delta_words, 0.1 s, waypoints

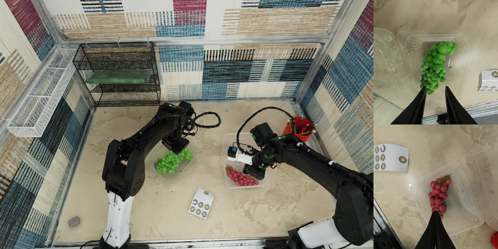R 220 772 384, -30 95 10, 36 2 93, 0. L -64 760 474, -6 100 5, 78 8 -62, 35. Camera 878, -1 78 63, 100 2 0

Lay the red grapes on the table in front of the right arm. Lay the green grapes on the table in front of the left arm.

R cw 1 L tipaway 0 close 4
